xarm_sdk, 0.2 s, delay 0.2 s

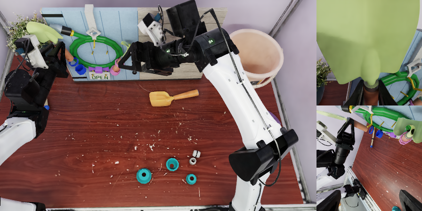R 375 18 323, 13 77 -62, 36 -62 -70, 87. L 476 251 276, 97 -23 7, -24 -94 26, 21. Camera -7 -7 861, 44 -6 -90, -2 -100 5
right.set_servo_cartesian([375.0, 18.4, 322.6, -131.7, -21.2, 8.5])
right.set_gripper_position(838)
left.set_servo_cartesian([476.1, 251.4, 276.0, 74.9, -74.4, 91.3])
left.set_gripper_position(205)

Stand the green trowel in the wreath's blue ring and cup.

right.set_servo_cartesian([375.0, 18.4, 322.4, -131.7, -21.2, 8.5])
right.set_gripper_position(845)
left.set_servo_cartesian([482.3, 257.2, 277.3, 74.5, -73.9, 92.8])
left.set_gripper_position(0)
